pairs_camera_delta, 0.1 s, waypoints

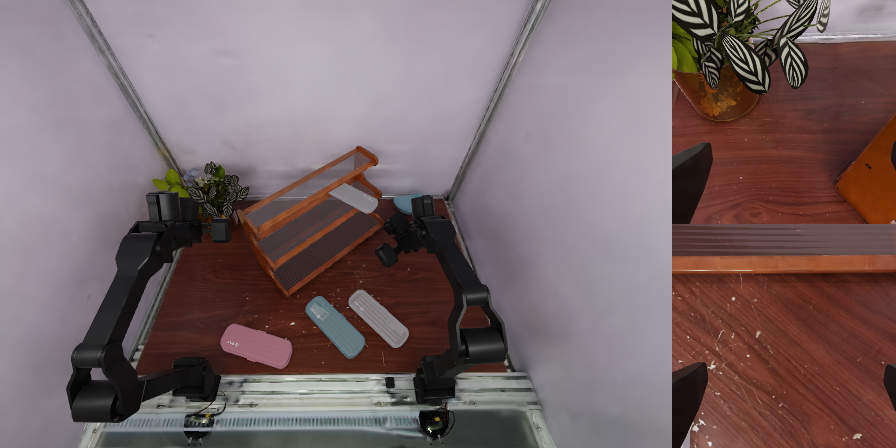R 174 68 854, -34 20 92, 77 -50 40, 85. L -362 4 755, 1 -18 98, 100 1 -1, 86. Camera 878, -1 -63 -77

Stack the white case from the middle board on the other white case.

R: position x=-8 y=-91 z=+24 rotation rx=+2.6 ry=-1.1 rz=+2.4 grip=+1 | L: position x=+0 y=+0 z=+0 rotation rx=+0.1 ry=+0.0 rz=+0.1
